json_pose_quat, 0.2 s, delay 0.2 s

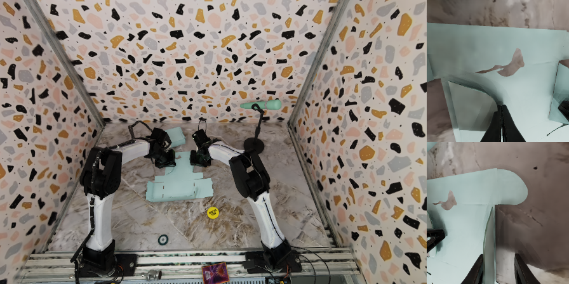R 439 2 25, 26 39 -89, 7 -92 -38, 32. L 442 113 16, 19 -40 -90, 7 -91 42, 0. Camera -142 -67 858, 66 -3 -75, -2 -100 1
{"right": {"position": [0.439, 0.002, 0.025], "rotation": [0.198, -0.971, -0.007, -0.133], "gripper": 0.032}, "left": {"position": [0.442, 0.113, 0.016], "rotation": [0.209, 0.973, 0.054, 0.085], "gripper": 0.000}}

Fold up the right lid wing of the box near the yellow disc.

{"right": {"position": [0.440, 0.006, 0.025], "rotation": [0.221, -0.966, -0.009, -0.134], "gripper": 0.020}, "left": {"position": [0.441, 0.110, 0.006], "rotation": [0.207, 0.973, 0.053, 0.086]}}
